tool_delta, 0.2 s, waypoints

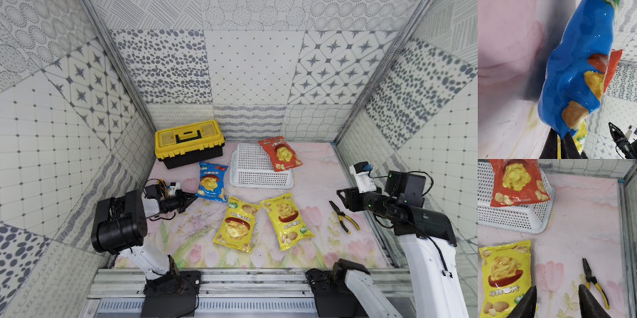R 380 542 288, -12 72 69, 99 1 16, 42. L -208 749 373, 78 37 50, 27 -93 26, 6. Camera 799, 0 78 63, 100 0 0

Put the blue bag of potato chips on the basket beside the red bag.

R500500500500500500499 L496519485491496501497
